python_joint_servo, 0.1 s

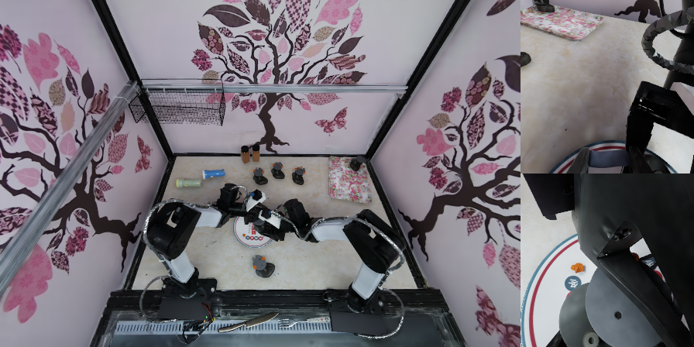R joints 43 103 42 20 -30 -23, 245 38 61, 14 81 -57, 99 -17 -1, 55. L joints -25 97 36 27 50 20, 295 41 109, 20 -91 -37, -96 -25 9, 29. Camera -145 37 903, 63 4 -78, 7 -100 1
right.servo_j([0.745, 1.793, 0.727, 0.341, -0.521, -0.395])
right.gripper.move(0.055)
left.servo_j([-0.428, 1.688, 0.634, 0.468, 0.875, 0.348])
left.gripper.move(0.029)

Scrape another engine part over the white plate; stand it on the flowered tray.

right.servo_j([0.741, 1.789, 0.727, 0.339, -0.518, -0.395])
right.gripper.move(0.014)
left.servo_j([-0.417, 1.618, 0.632, 0.390, 0.898, 0.395])
left.gripper.move(0.000)
